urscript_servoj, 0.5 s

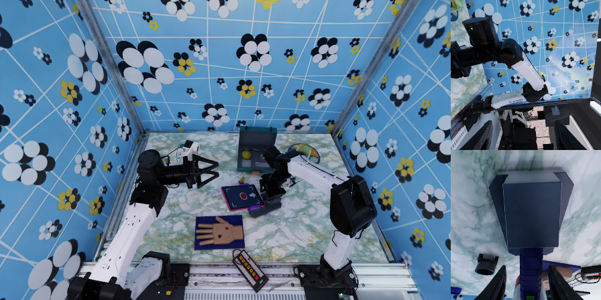R joints 28 106 80 -62 -16 97, 289 -102 82, -10 26 -96, -94 -35 1, 45. L joints -8 59 48 14 73 -86, 231 105 362, 14 -99 0, -11 -1 99, 65. Camera -119 67 883, 64 0 -77, 1 -100 0
servoj([0.4887, 1.8502, 1.3964, -1.0813, -0.2815, 1.6859]) # right
rq_move(130) # right
servoj([-0.1478, 1.0235, 0.8397, 0.2434, 1.2698, -1.5022]) # left
rq_move(75) # left

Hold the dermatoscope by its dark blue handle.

servoj([0.4996, 1.8783, 1.3535, -1.0329, -0.2719, 1.6967]) # right
rq_move(73) # left
